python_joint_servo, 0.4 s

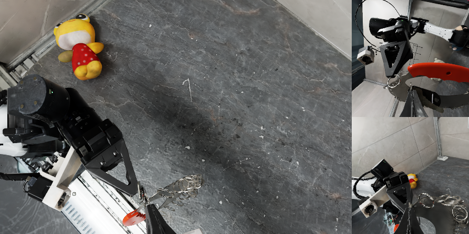R joints 79 49 55 -17 14 24, 104 -1 363, 43 89 -19, 81 -46 -35, 1. L joints -36 41 21 36 57 66, 105 55 315, -7 -99 15, -20 -14 -97, 2. Camera 145 -2 750, 19 18 -97, 70 -71 0
right.servo_j([1.371, 0.863, 0.965, -0.302, 0.245, 0.414])
right.gripper.move(0.001)
left.servo_j([-0.634, 0.714, 0.365, 0.632, 0.992, 1.158])
left.gripper.move(0.002)

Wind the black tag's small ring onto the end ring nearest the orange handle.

right.gripper.move(0.000)
left.servo_j([-0.634, 0.714, 0.365, 0.634, 0.988, 1.158])
left.gripper.move(0.000)
